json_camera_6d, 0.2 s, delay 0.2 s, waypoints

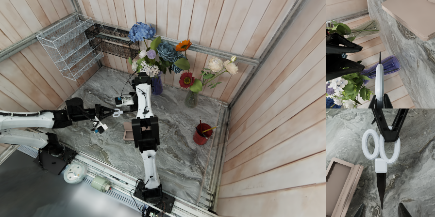R -189 -3 834, -57 46 68, -30 -89 35, 37. L -290 17 832, 87 -10 48, -40 43 81, 7. Camera 860, 1 -58 -82
{"right": {"position": [-0.189, -0.003, 0.834], "rotation": [-0.764, -0.002, -0.645, -0.295, -0.888, 0.353], "gripper": 0.037}, "left": {"position": [-0.290, 0.017, 0.832], "rotation": [0.290, 0.898, -0.331, -0.398, 0.427, 0.812], "gripper": 0.007}}

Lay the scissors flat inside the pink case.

{"right": {"position": [-0.207, 0.007, 0.844], "rotation": [-0.739, -0.013, -0.673, -0.297, -0.891, 0.344], "gripper": 0.036}, "left": {"position": [-0.290, 0.017, 0.832], "rotation": [0.291, 0.896, -0.337, -0.393, 0.433, 0.811], "gripper": 0.000}}
